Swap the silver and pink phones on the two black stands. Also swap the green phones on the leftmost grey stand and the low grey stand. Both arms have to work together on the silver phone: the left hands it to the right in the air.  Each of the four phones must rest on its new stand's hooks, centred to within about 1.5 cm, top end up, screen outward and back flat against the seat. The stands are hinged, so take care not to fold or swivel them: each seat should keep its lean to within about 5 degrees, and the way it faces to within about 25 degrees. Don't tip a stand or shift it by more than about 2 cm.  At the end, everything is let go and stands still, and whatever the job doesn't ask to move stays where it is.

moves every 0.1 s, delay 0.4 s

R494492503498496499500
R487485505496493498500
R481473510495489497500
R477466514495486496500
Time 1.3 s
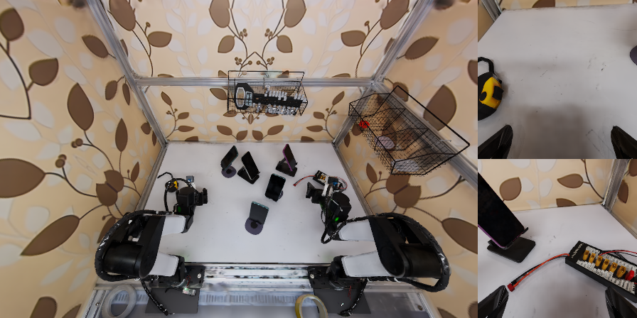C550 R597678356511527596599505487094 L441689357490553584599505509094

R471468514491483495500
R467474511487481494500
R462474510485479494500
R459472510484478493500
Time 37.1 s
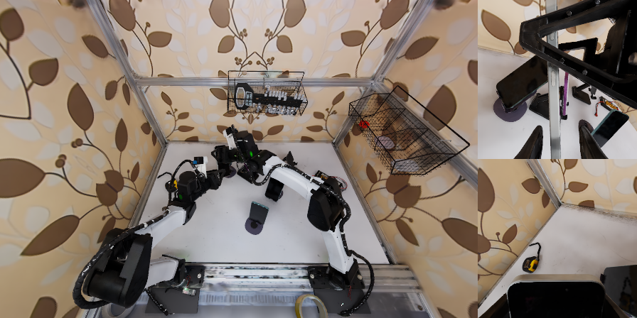C550 R476645380427543554569546556070 L480653362558521579573444461033

R500496501 L486504480496500501500
R501496500 L479500470
R500497500 L476501464497501501500
R514495500501499497490 L471514471495507506527
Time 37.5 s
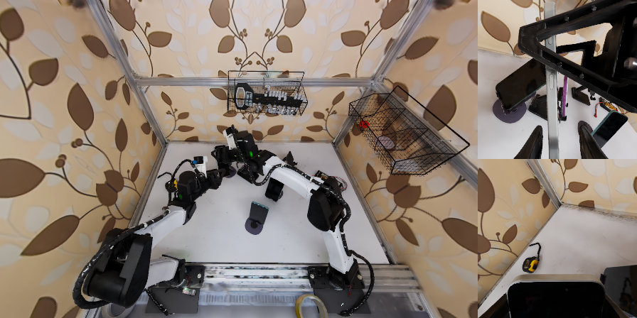C550 R476644380427542554568546556070 L480654362558522579573444462033

R527493499501499494490 L467525481494513512527
R549489495502497489490 L466534490493518516540
R568481492503495485490 L473531493494522517534
R580473488504494482490 L481522500497525517522
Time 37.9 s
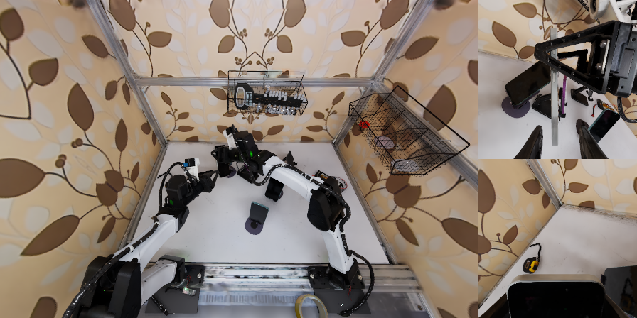C550 R476645380427543554569546556070 L468648354556520581575445462052

R583471484504492480490 L486520505499525517505
R582480478502490478490 L494523519498525519500
R581493475499488476490 L500526530498525520500
R581509472497488476490 L507529538499527520500
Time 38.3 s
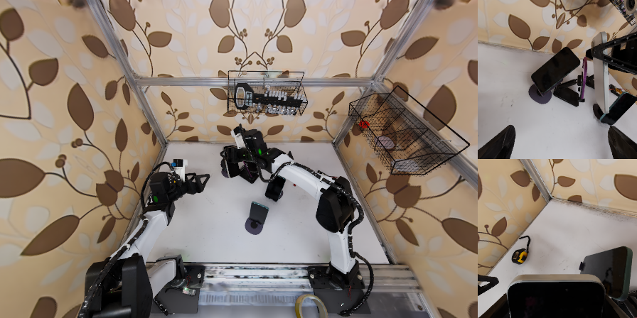C550 R493642381433550555574538556070 L456655357559532574578454457092

R582519471496489476490 L512531539500528519500
R581527470496489479490 L523529533501530517500
R578530470496489482490 L529524528501530516500
R573536472497489487490 L540514519502530515500
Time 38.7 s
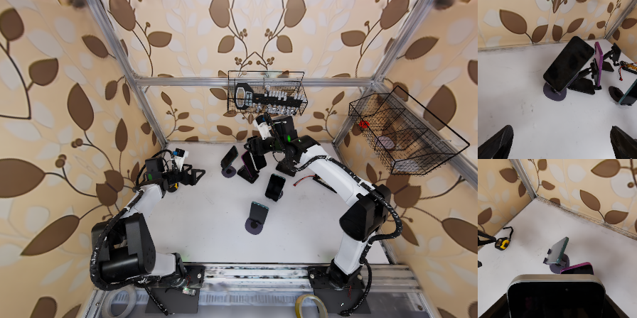C550 R520632380440557557577520561071 L451659371565545561575470442092

R568541473498489490490 L547506514502530515500
R559543475498489493490 L550503506502528515500
R551540479500489496490 L547504503500526514500
R535529484502489499490 L536509496497521512500
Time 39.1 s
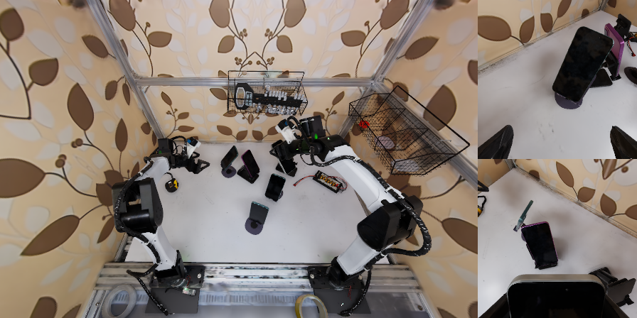C550 R552640376452568555578505563071 L461662389572554544557490418092

R523520486503490500490 L527513494495517510500
R507507489503491501490 L514518487492511507500
R496499489502491502490 L506519484491506504500
R492496490500492503490 L501519483490503503500
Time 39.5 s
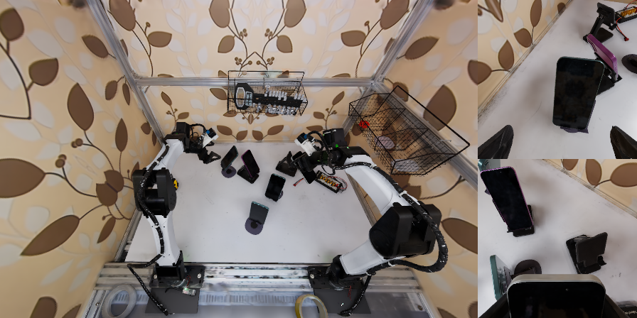C550 R570653372455572552577502564071 L475657396574559533537505407092

R492498489498494503490 L501517486491502502500
R493500489497495503490 L501515487492502501500
R494500489497496503490 L502514488493502500500
R495501489497497503490 L502513490494502500500
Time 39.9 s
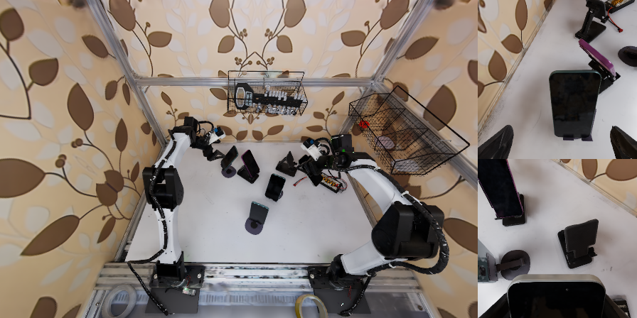C550 R574655372454571554575497567071 L478657396573563527530507405092

R496501490497498502490 L502511492494501500500
R498503492497499501490 L502510494495501500500
R499505495497499501490 L502507496497501500500
R500506497 L502502498
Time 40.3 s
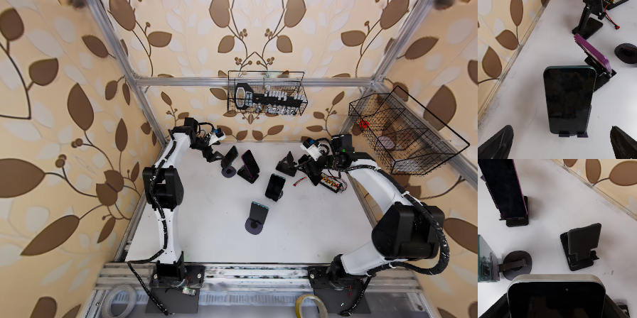C550 R573654371452570553573498569071 L478659395572564525529504404092

R500504499
R500503500
R501502501
R501502501
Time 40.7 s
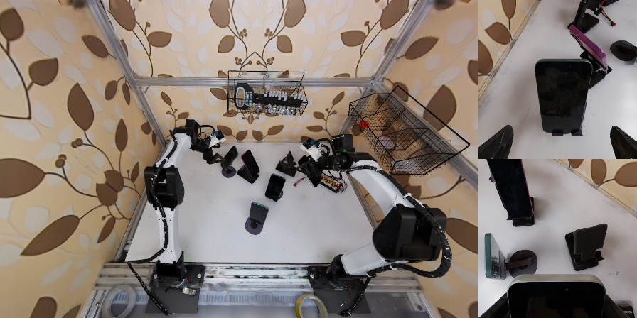C550 R572654369450570551571501570071 L478662393572566521528500404092

R500502501
R500502501
R500502501
R500502501
R500502501
R500502501
R500502501
R500502501
R496501513502498503490 L510502502
R491499525504496506490 L519505505501501499500
R485497538507493509490 L524510507
R482489547511491512490 L524513509
R484480542513492511490 L516515509
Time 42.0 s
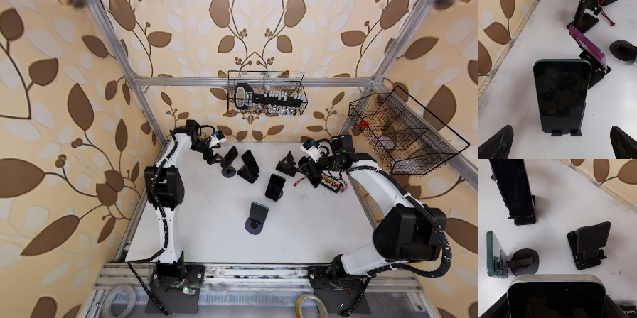C550 R572655368449570550571502570070 L479662393572566521528500404092

R482476542514492512490 L512517511
R480476543514491512490 L511517512
R483478539513492511490 L509515512
R483481540512492512490 L510517511
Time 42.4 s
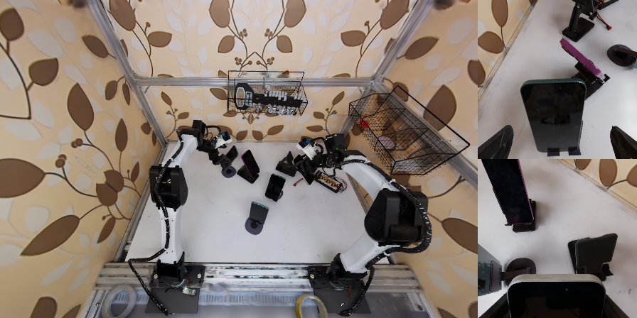C550 R567659380439564547566507575070 L488664393574565519524501403092

R481481540511491513490 L510517511501498502500
R483479537511492512490 L507515511501497502500
R482485534511493511490 L503512509500497502500
R481490529509493511490 L500508508500497502500
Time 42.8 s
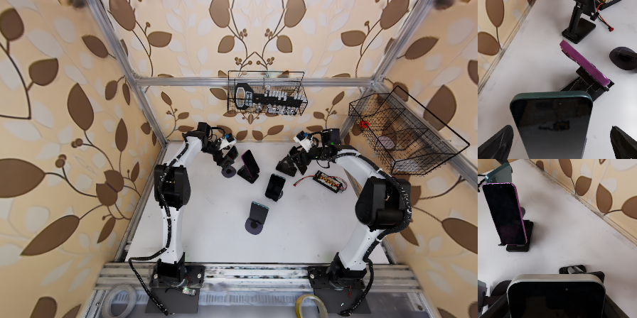C550 R563658391430553548560507580070 L492667394575564519524501403092

R483489522508494509490 L497506508501497502500
R486495515507496506490 L497505508501497502500
R490498507506497504490 L497504508501497502500
R492495505505498503490 L497505507500497501500
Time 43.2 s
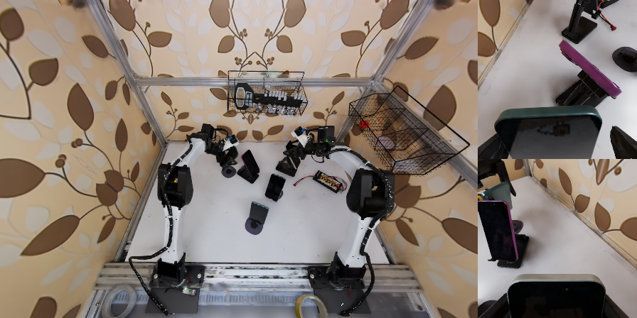C550 R560659400423544547555507583070 L494670395574564518524500403092

R497503502503498502490 L498504506
R500508499 L498502505
R502510498 L498499503
R503509499 L499498502
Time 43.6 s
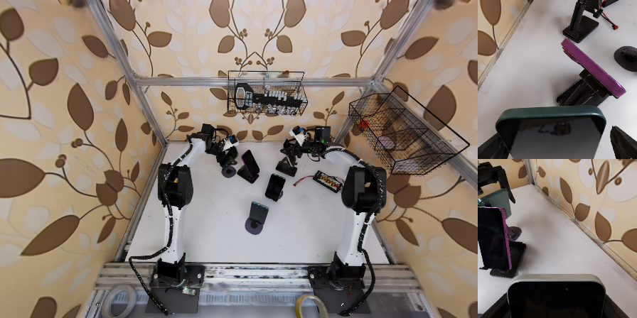C550 R558660404421538547553505585070 L493671396574565519525501403092

R503507500 L499497501
R504507500 L499497501
R504509499 L499498501
R505509499 L500498500
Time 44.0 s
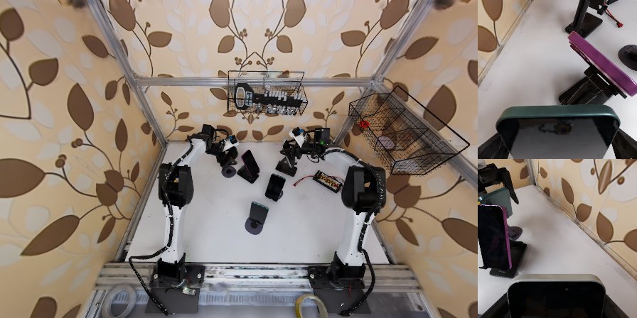C550 R558662403420538546552506585070 L493672396573565520526500403092

R504507500 L501498500
R502504501 L500498500
R500502501 L500498500
L500498500
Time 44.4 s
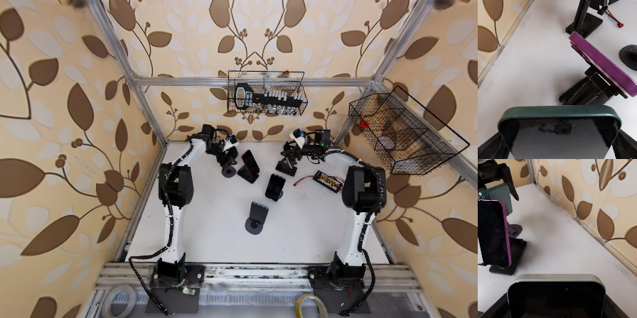C550 R559664402420538546552506585070 L493672397573565520526501404092

L501498500
L500498500
L500498500
hold
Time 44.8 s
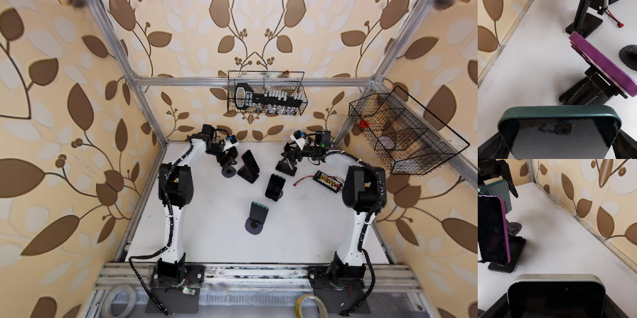C550 R560665402420538546552506585070 L493672397573565520526501404092

L501498500
hold
L500498500
hold
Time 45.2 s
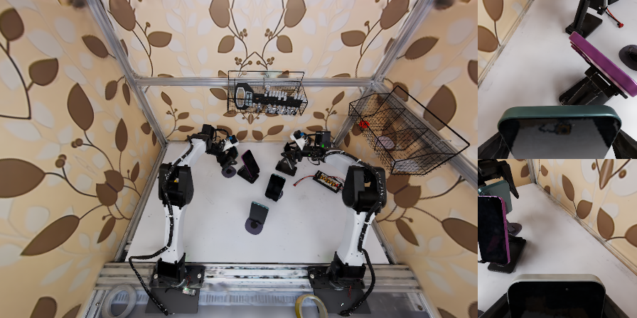C550 R560665402419537546551505586070 L493672397573565520526501404092

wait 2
L499499501
L497499503
R500501500500501500524 L498500503500500500463
R500501500500501500524 L498504500499500500463
R501500500499501500517 L498509498497500501480
L498509498497500501486
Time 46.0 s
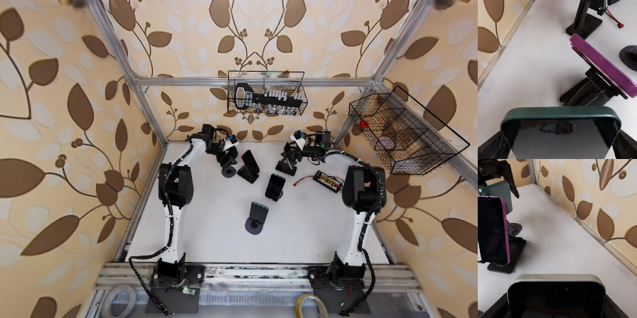C550 R560665402419537546551505586070 L493670397573565521526502404092

L498509498497500501486
L498509498497500501485
R509495495 L502503499
R518491490 L505496500
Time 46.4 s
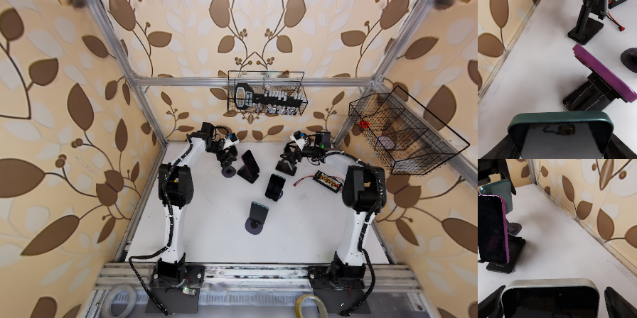C550 R560665402419536546551504586092 L494669398573564522526503404071

R527484482 L500487501
R531476475501501501500 L493479502
R514464467505503503480 L490467499500499499490
R494454463508505505480 L490460495
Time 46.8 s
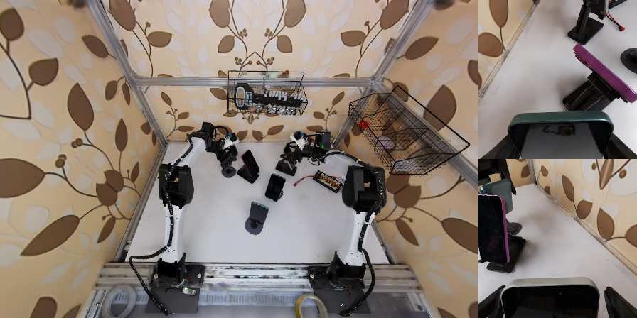C550 R561666402419537546551506586092 L494669398573565521526502404071

R478447461511507508460 L502450481498498495490
R472441465513510509467 L516439469497497492490
R471437464515515511476 L530426458496495488490
R474434462515519512492 L539409452497493485490
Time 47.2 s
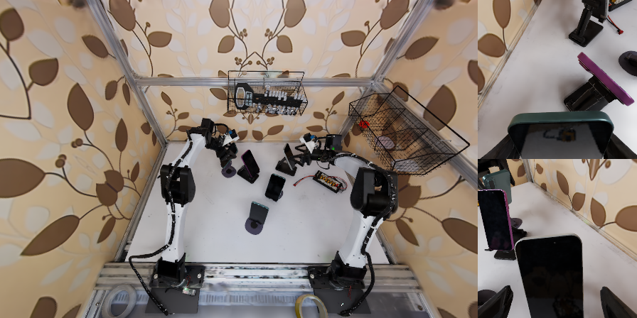C550 R568662391421536550556510582067 L491662399572566521528500404071

R474433459516522514500 L550402458498491480490
R475432459517524515500 L554406466498489477490
R478439461516526516500 L555422478496487475490
R483447464515527517500 L554434486493486475490
